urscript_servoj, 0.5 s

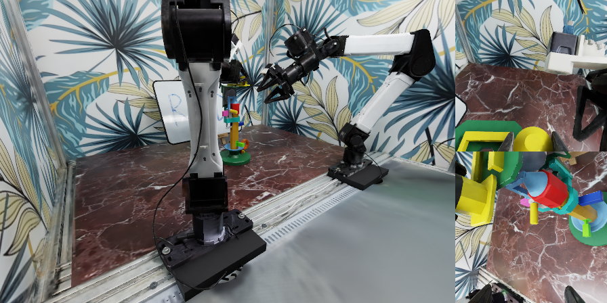R joints 45 61 60 -36 -6 53, 224 -55 276, 47 65 -60, 12 -72 -69, 58. L joints -30 84 71 -9 51 14, 295 -16 331, 11 -96 -24, -99 -13 5, 28. Camera -301 462 349, 77 -53 -36, -57 -82 0
servoj([0.7936, 1.0564, 1.0486, -0.6209, -0.1047, 0.9209]) # right
rq_move(96) # right
servoj([-0.5194, 1.4627, 1.2464, -0.1573, 0.8853, 0.2475]) # left
rq_move(177) # left

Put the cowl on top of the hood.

rq_move(98) # right
servoj([-0.5040, 1.4816, 1.2532, -0.1427, 0.8852, 0.2916]) # left
rq_move(255) # left
